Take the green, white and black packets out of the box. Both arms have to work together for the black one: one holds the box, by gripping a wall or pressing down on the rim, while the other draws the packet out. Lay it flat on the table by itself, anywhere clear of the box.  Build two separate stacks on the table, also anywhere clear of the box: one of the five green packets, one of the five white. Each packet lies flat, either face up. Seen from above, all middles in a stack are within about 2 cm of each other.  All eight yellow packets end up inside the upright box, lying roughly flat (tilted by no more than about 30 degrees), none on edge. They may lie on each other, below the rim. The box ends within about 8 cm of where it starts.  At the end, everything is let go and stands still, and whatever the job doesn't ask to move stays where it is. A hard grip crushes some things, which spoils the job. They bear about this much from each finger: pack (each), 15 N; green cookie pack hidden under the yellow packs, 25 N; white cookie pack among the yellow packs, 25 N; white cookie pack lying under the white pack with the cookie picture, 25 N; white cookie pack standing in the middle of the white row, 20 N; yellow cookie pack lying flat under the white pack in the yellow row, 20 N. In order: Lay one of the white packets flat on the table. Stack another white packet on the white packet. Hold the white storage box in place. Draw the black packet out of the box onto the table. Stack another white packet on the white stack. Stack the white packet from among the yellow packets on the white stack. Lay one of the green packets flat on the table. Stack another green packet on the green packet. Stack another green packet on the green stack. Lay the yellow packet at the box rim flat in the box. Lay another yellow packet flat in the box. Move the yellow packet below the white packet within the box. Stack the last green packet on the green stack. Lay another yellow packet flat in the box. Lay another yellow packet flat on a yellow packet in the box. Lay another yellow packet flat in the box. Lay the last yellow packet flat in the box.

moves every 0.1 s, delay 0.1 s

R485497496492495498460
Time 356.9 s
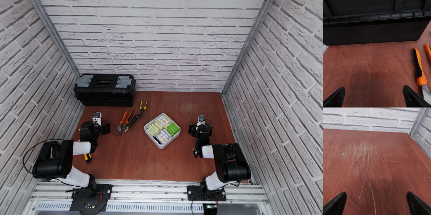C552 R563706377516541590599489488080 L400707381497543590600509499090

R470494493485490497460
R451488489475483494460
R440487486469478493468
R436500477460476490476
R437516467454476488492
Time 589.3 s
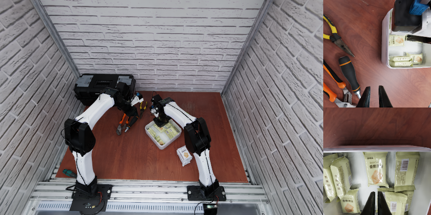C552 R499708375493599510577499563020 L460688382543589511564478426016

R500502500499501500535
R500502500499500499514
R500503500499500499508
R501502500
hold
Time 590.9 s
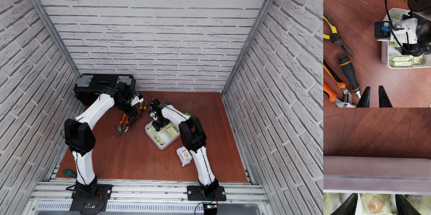C552 R497721378493599509575499566055 L460688382543589511564478426016

R498505499
R499505499
R499504498
R499503499
hold
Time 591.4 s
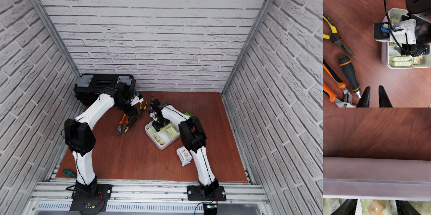C552 R497722378493599509574500567055 L460688382543589511564478426016

hold
R500500500500500500495
R500500499500500500495
R500500499500500500495
R500500499500500500495
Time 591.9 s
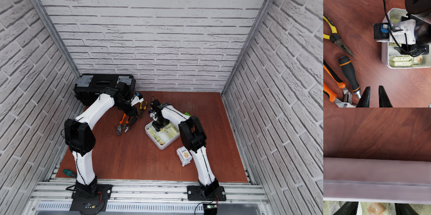C552 R497722378492599509574500567050 L460688382543589511564478426016

R500500500500500500495
R500499500500500500495
R500499500500500500495
R500499500500500500495
R500499500500500500495
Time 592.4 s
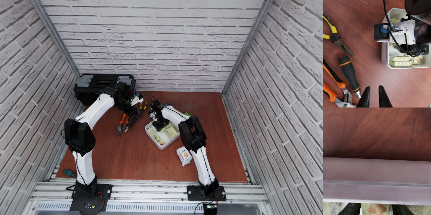C552 R497722377492599509574500567041 L460688382543589511564478426016

hold
hold
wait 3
R500492500
R500484500
R502475501
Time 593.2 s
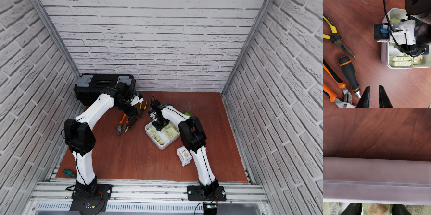C552 R497722377493599508574500567039 L460688382543589511564478426016

R502468503501501500500
R512473510503502498500
R523480515504504496500
R532486520506505494500
R535488523507505493500
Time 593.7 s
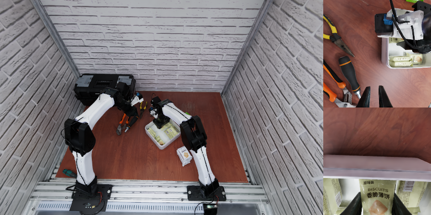C552 R501717380495599509576498565039 L460688382543589511564478426016

R524489518506503495500
R512490511505501497500
R504494507504500498500
R501499505504500499500
R501498505504500500500
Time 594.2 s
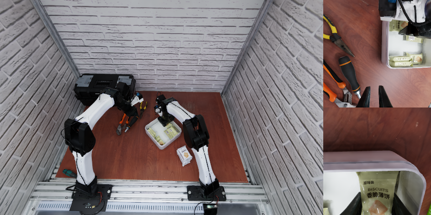C552 R507717384499599511578494563039 L460688382543589511564478426016

R501498504504500499500
R501496504503500499500
R501495504503500499500
R501494504503500499500
R501494504503500499500
R501494504503500500500
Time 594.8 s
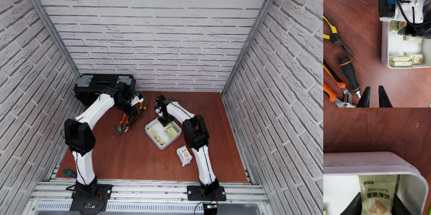C552 R508718384499599512577493563039 L460688382543589511564478426016

R500495503
R500495502
R500495501
R500496500
R500496500
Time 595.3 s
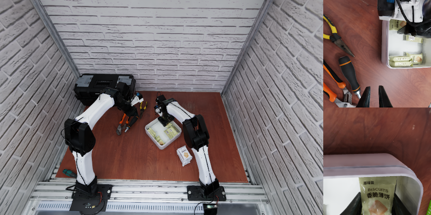C552 R508718385500599514577491563039 L460688382543589511564478426016

R499496499
R499497500
hold
hold
hold
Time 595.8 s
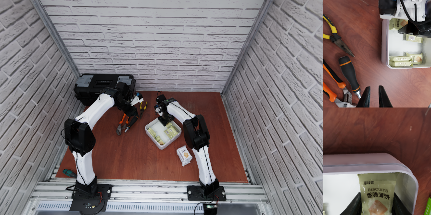C552 R508716385499599515577491563039 L460688382543589511564478426016

hold
R500494499500500500508
R500487499500500500508
R500479499500500500505
R500472500
R492463492
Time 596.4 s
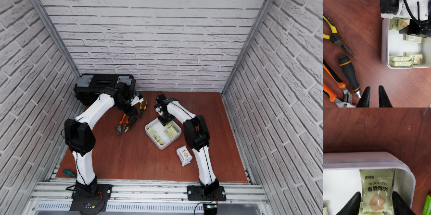C552 R507712385499599515577491563046 L460688382543589511564478426016

R485458483498500501500
R469469464496500502500
R456482449494501504500
R455497444492502504500
R458507446491503504500
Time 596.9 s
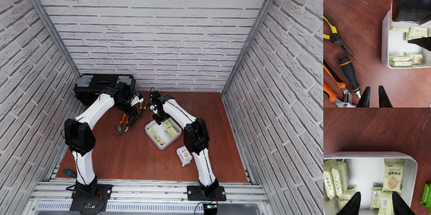C552 R494701374495599515575494566046 L460688382543589511564478426016

R475518466493505503500
R489526483495505502500
R497519496498505502500
R498510503500504502500
R496502505501504503500
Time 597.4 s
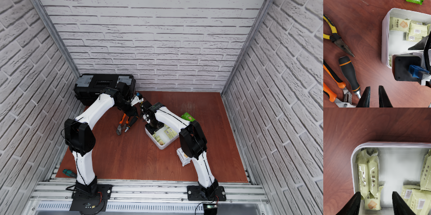C552 R488708364495599509576498565046 L460688382543589511564478426016

R497501503500503502500
R499501502500503501500
hold
hold
hold
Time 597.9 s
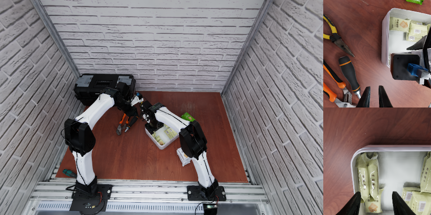C552 R488708365494599510577498564046 L460688382543589511564478426016

hold
R497502499499501501460
R493503498499501500460
R494505498499501500479
R495506499
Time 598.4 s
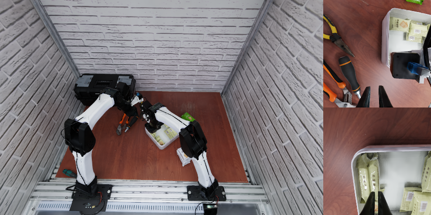C552 R487708365493599510578499562002 L460688382543589511564478426016

R496509499
R496513499
R497516499
R498519498
R498517497
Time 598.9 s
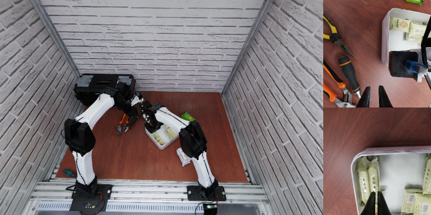C552 R487709366492599511579499561002 L460688382543589511564478426016

R498514497
R498512497
R499512497
R499512496498498498500
R499512496498498498500
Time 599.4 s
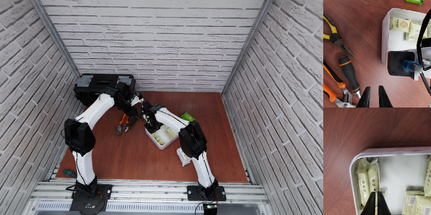C552 R487710366492599512579499561002 L460688382543589511564478426016

R499511496498498498500
R499509497
R500507498
R500503499
hold
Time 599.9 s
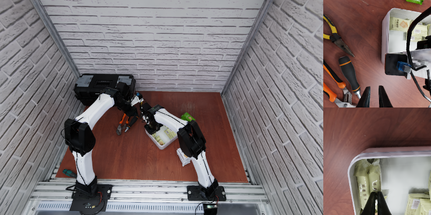C552 R486712365493599510579499562002 L460688382543589511564478426016

R500502499
R500503499
R500503499
R500502499
hold
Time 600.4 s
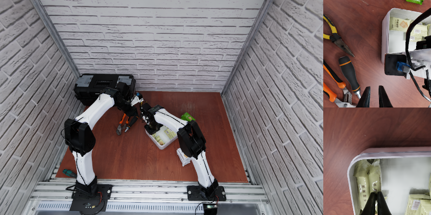C552 R486713365493599510578499562002 L460688382543589511564478426016

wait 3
R508500505
R515499511
R521496516
R526494520
R522494517
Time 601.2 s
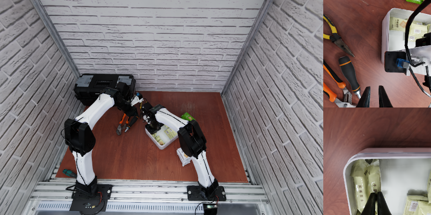C552 R489713367492599509577501563002 L460688382543589511564478426016

R515494511
R508493506
R504492504
R502487497
R500484491
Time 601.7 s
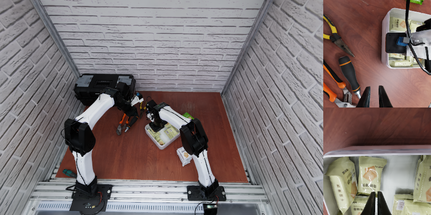C552 R493713369493599508578500563002 L460688382543589511564478426016

R500484491
R501483494
R503480499503503501500
R504479503504503501500
R504479503504503502500
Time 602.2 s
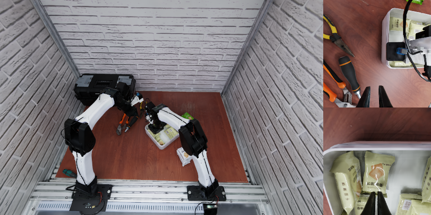C552 R492714367494600506577500564002 L460688382543589511564478426016

R504479503504503502500
R503481503504503501500
R502488502502502501500
R502496502
R501501502
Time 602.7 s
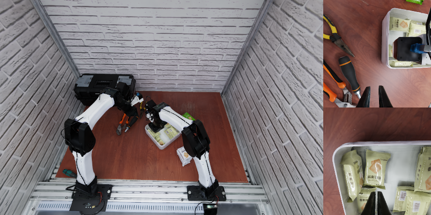C552 R492709366493599509578500563002 L460688382543589511564478426016

R500501502
R499501502
R499501502
R499501502
R499501502
R499501502
R499501502
R500502501
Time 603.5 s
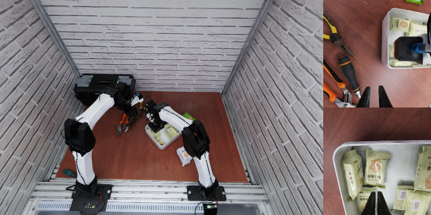C552 R492709367493599509578500563002 L460688382543589511564478426016

R500502501
R500503500
R500503500
R500503500
R500503500
R500503500
R500503500
R497503502
R494502504
R491501506
R490499505
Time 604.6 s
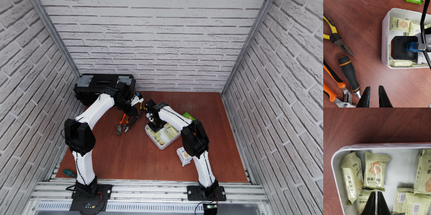C552 R491710369492599510578500563002 L460688382543589511564478426016

R494500501
R498502498
R500510496
R500516496
R500523496
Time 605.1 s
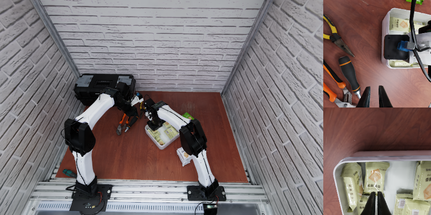C552 R490710370492599511578500563002 L460688382543589511564478426016

R500527495
R500523496
R499517497
R498512498
R498511498
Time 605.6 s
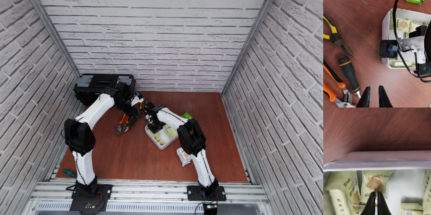C552 R490717370493599510578500563002 L460688382543589511564478426016

R499509497
R499507496
R500506496
R500505495
R500506495
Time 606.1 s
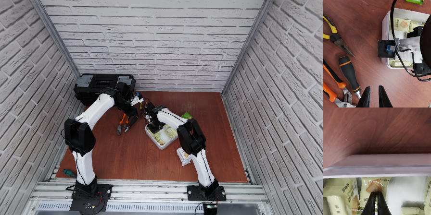C552 R490718370492599510578500563002 L460688382543589511564478426016

R500506495
R500505495
R500504496
R500503496
R500502496
R501502497
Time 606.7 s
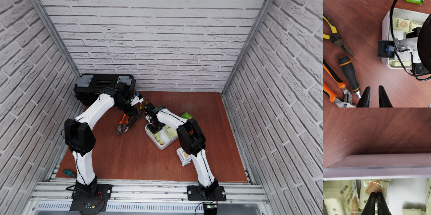C552 R490719370493599511578499562002 L460688382543589511564478426016

R501502497
R501501497
R501501498
R501501498
R501501498
R501501498
R501501498
R501501498
R501501498
R501501498
R501501498
hold
R506500503
R511500508
R516500512
R519500515
R523500518
R525499521
